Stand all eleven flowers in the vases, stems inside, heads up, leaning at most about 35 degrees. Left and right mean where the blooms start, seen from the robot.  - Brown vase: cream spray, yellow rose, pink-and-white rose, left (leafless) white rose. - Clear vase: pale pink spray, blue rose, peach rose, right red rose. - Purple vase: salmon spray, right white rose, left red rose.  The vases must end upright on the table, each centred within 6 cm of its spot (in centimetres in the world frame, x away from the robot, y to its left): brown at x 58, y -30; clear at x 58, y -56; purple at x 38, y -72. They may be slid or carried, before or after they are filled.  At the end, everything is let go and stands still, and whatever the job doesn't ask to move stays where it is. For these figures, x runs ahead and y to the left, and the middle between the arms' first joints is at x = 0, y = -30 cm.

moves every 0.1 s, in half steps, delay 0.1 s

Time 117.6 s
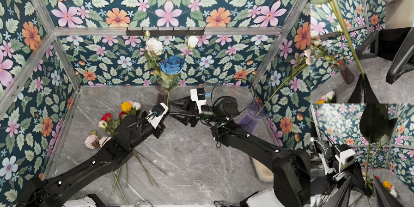C551 R511631358400492505505502600046 L508644357570512570567521429004

R477492516497508500500 L500506500
R478490518499506499500 L500506500
R484492515499506499500 L500504500
R490492515499506499500 L499506499
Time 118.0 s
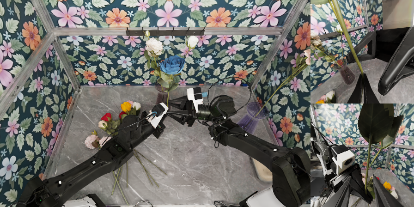C551 R508630358400492505505502600046 L508644357570512570567521429004

R493496513497506500500 L499504499
R491494511497506500500 L499504499
R491494511497506500500 L500504500
R491494511 L499504499
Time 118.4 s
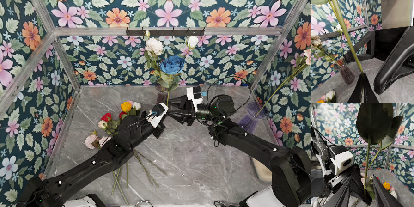C551 R508630359400492506506502600046 L508644357570512570567521429004

R496496510 L499504499
R497498508 L499504499
R498500504 L500504500
L500504500
